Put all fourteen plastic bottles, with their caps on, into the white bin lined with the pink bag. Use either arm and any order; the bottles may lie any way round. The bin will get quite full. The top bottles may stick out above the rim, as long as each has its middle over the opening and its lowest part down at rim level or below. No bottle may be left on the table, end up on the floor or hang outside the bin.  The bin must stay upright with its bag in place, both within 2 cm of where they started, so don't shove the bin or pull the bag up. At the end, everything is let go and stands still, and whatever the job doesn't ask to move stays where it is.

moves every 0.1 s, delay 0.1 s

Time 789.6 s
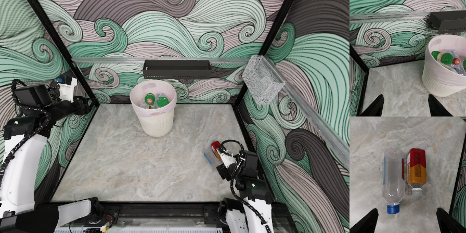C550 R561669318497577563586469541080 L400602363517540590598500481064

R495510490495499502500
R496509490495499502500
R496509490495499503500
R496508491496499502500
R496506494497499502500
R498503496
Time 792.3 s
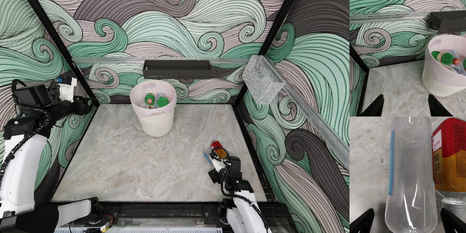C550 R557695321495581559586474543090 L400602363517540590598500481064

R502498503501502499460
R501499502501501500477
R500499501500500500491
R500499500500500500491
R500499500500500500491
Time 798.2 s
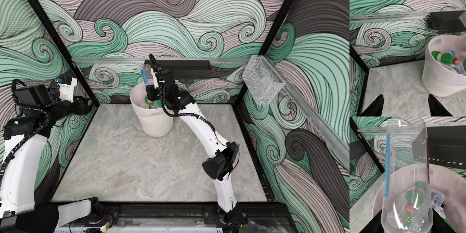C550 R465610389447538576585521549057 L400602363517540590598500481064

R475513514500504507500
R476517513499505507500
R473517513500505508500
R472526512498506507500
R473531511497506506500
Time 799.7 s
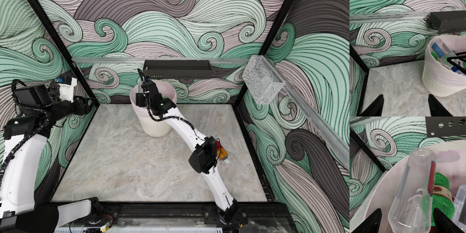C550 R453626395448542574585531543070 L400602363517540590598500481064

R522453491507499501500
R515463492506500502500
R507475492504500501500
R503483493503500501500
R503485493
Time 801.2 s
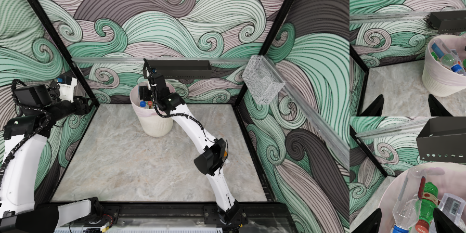C550 R459614393447536576584529545070 L400602363517540590598500481064

R500502501
R499502501
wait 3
R511493499501500498500
R522485497503499497500
R534484492502498494500
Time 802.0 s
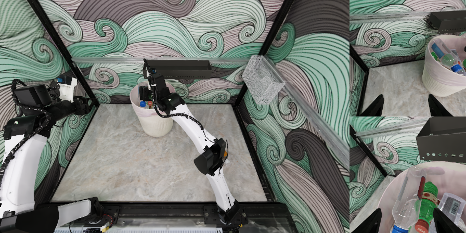C550 R460615393447538576585527545070 L400602363517540590598500481064

R545479489502499493500
R538478489502499495500
R537486486500498494500
R536499484497497493500
R540509483494497490500
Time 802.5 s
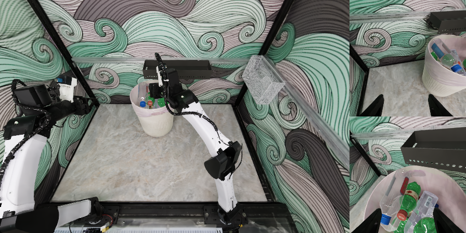C550 R475608390451539578587520545070 L400602363517540590598500481064

R531508488494498493500
R530506486495498493512
R531510482493498493512
R539515478491498492506
R532510483493498494500
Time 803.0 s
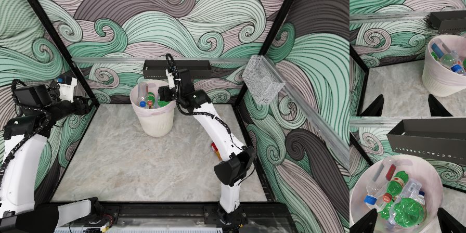C550 R489611386455548575589514544082 L400602363517540590598500481064

R531512482493498494500
R529518479492497493500
R534526476490498492500
R527520482492498494500
R526520482492498494500
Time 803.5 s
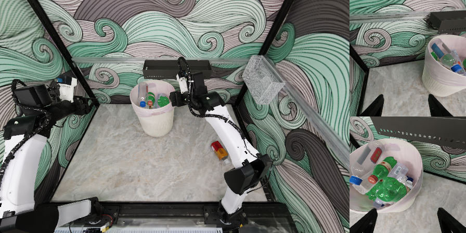C550 R503616381460556572590510542082 L400602363517540590598500481064

R526522481492498494500
R532530477489498493500
R525524481491498495500
R524523481491498495500
R524526480491497495500
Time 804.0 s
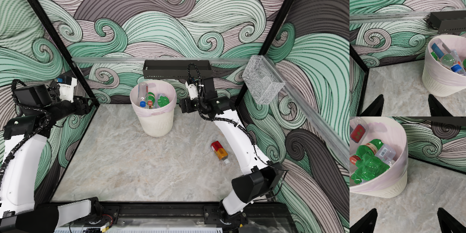C550 R514623376464564568591507541082 L400602363517540590598500481064

R530532477489498494500
R523525481491498496500
R522524480491498496500
R522526479491497496500
R529532476489498496500
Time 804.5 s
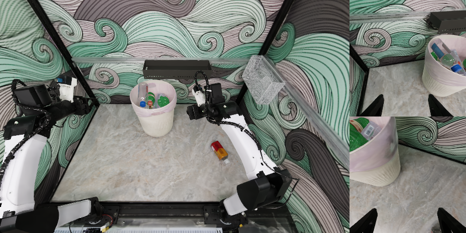C550 R524631371469571563591503541082 L400602363517540590598500481064

R522526480490498497500
R520526480490497497500
R520529479490497497500
R527535475489497497500
R521528478491498498500
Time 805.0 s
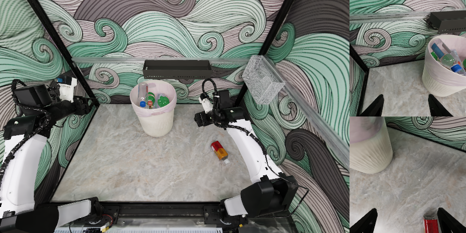C550 R536641365474578558592501540082 L400602363517540590598500481064

R519526479491497498500
R519527478491496499500
R523533476490496499500
R518528479491497499500
R516527480492497499500
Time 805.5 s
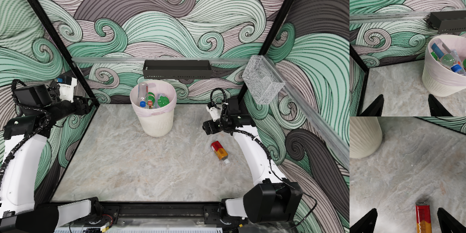C550 R547651359478583552592500539082 L400602363517540590598500481064

R517528479492496500500
R522533476491497500500
R517526482493498500500
R514525482493497500500
R514525482494496501500
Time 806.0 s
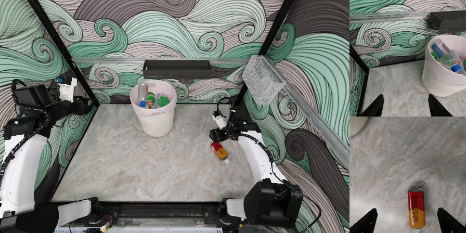C550 R555661354481587546592499540082 L400602363517540590598500481064

R516528480494497501500
R515526481494497501500
R509521484495496501500
R506517487495496502500
R504515487495497503500
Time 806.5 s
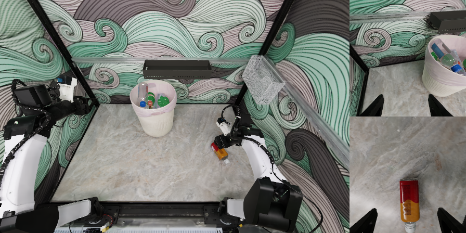C550 R563669349483589542591498540082 L400602363517540590598500481064

R502514487495498503500
R500514487495498503500
R499513488495498504500
R500512488495498504500
R500512488495499504500
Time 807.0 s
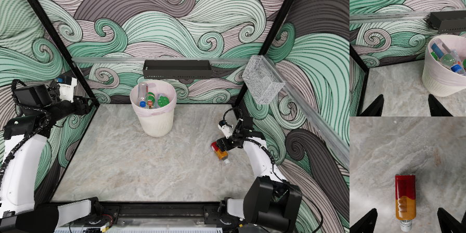C550 R566672347484590541591497541082 L400602363517540590598500481064

R499513487495499504500
R497511488495499504500
R495508490495499504500
R494505492496498504500
R494505491496499505500
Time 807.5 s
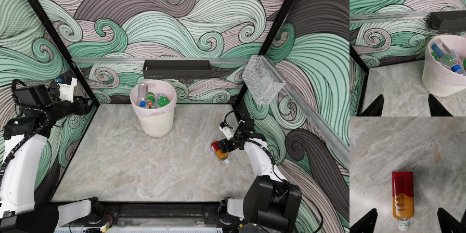C550 R567674346485590541591497541082 L400602363517540590598500481064

R494505491496499505500
R494505491495499505500
R494506491495499504500
R495506492495499503500
R497505494496500502500
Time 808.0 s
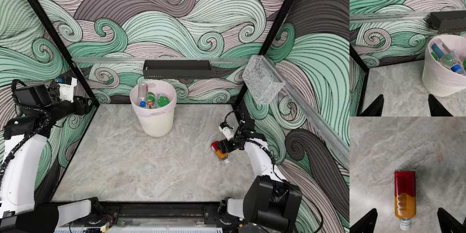C550 R566674345482590539591500542082 L400602363517540590598500481064

R498504496497500502500
R499503498
R500503499
R500503500
R501502501
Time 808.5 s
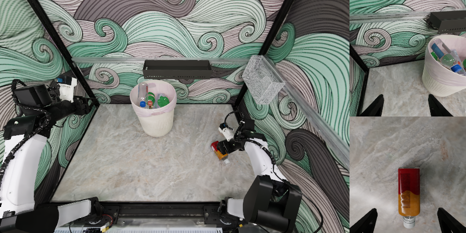C550 R566675344480591537590502542082 L400602363517540590598500481064

hold
hold
hold
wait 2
R498511507
R496523512
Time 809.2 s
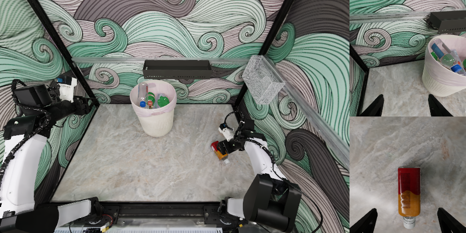C550 R566675344480591537591503542082 L400602363517540590598500481064

R494536516
R493541519
R494533520503502498500
R496529522505502498500
R498528523506503497500
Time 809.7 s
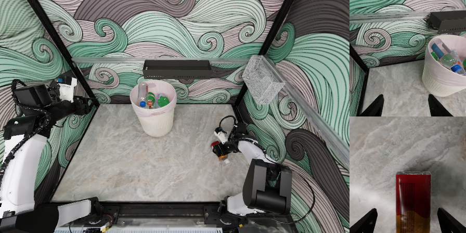C550 R563691347478592533590506544082 L400602363517540590598500481064

R500527520505503497500
R500524516504502497500
R501512513504502497500
R502503511504502497500
R502499508503502498500
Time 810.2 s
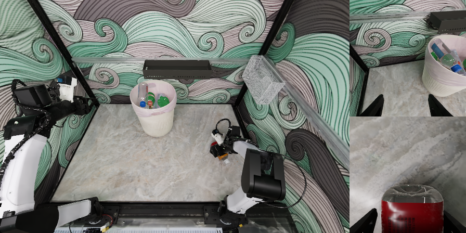C550 R562699351479591535590504543082 L400602363517540590598500481064

R501500505502502498500
R501500503501502498500
R501500503
R501501502501502498460
R501501501500501499460
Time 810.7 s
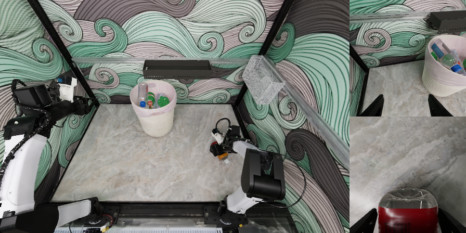C550 R562699353480591537591502542063 L400602363517540590598500481064

R501501500500501499477
R500500500500500500491
R500500500500500500492
R500500499500500500492
R501493499
R501485498
R502471496
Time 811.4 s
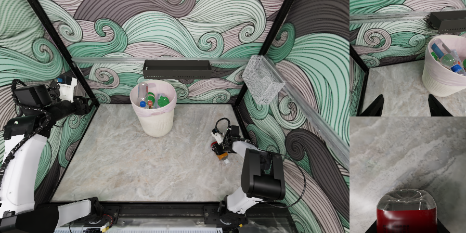C550 R562699353481591537591502541048 L400602363517540590598500481064

R502456495
R502458499
R501470500
R501486497
R500493496
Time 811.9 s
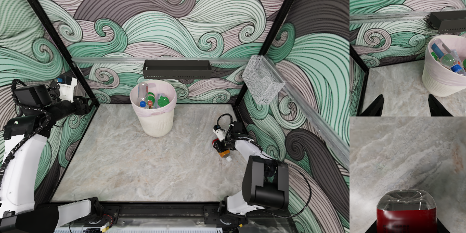C550 R562690352481591537591502541048 L400602363517540590598500481064

R501492499
R501491501
R501491502
R501492503
R501493502
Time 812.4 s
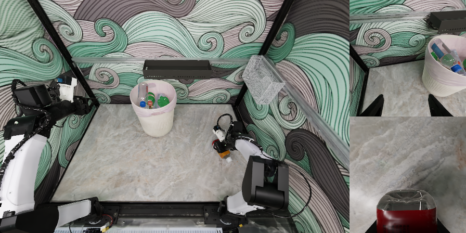C550 R562689351481591536591503541048 L400602363517540590598500481064

R500495501
R500497501
hold
hold
hold
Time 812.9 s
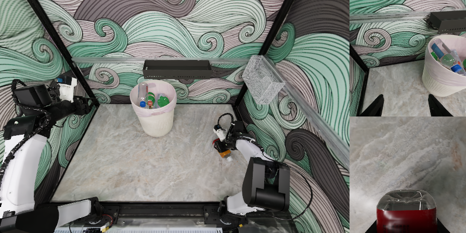C550 R563688351481591537591502542048 L400602363517540590598500481064

R490488508502500503507
R482476516505501505500
R471460525508502508500
R463452529509503510500
R459448529508504512500
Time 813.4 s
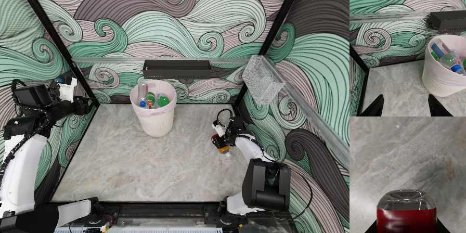C550 R557678358477587544590502543048 L400602363517540590598500481064

R460447528508505513500
R460448526507506514500
R460449525506506514500
R459449525506506514500
R460450526506506514500
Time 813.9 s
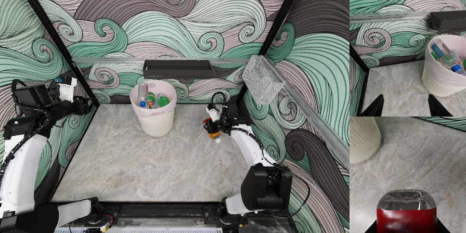C550 R541654370467575557591508541048 L400602363517540590598500481064

R460454526506506515500
R461457527505506515500
R461458528505505515500
R460454529506505515500
R460452529507506515500
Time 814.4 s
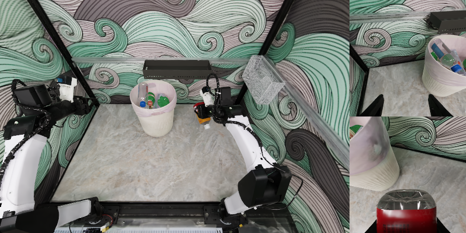C550 R526631379458562567590518541048 L400602363517540590598500481064

R460452529508506515500
R461452529508507515500
R462452531509507515500
R461451532510508516500
R460450533511508516500
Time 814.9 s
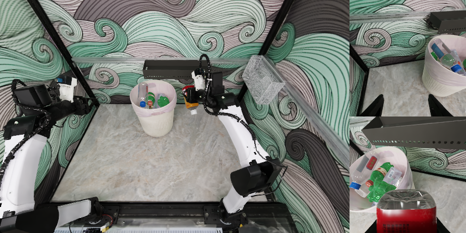C550 R510609387450545574586528542048 L400602363517540590598500481064

R457453533512508517500
R455456534513508517500
R457466533512507516500
R459473532511507516500
R473483527508507512500
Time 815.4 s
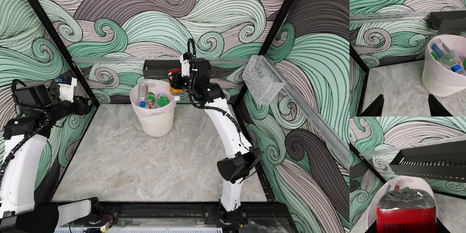C550 R492594394445527579582537544048 L400602363517540590598500481064

R475489526507507511500
R473492526508506510500
R469500527508505509500
R466510528506504508500
R469522528504504506500
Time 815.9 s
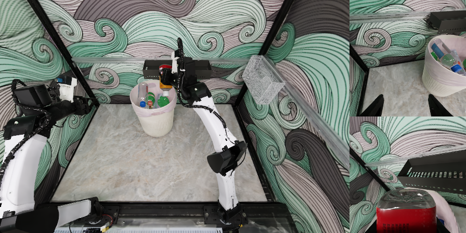C550 R481594401445521581580541544048 L400602363517540590598500481064

R473526529503505504500
R478523525503504504500
R480526524502504503500
R481528523502503502500
R481530522502503502500
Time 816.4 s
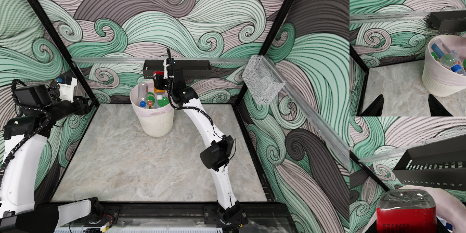C550 R473607407446524581581541542048 L400602363517540590598500481064

R482534523501503501500
R483540523500503500500
R486542523499503499514
R489542522499503498500
R491532517499503499509
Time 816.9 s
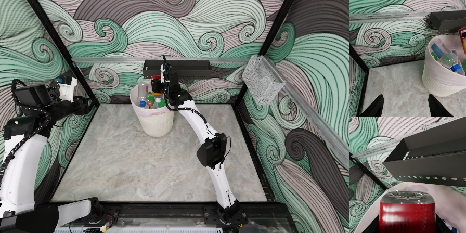C550 R469618412446528580581541541061 L400602363517540590598500481064

R494516512502503500500
R499493503504503501500
R503479497506503500500
R510460486507503499533
R516441475509503498533
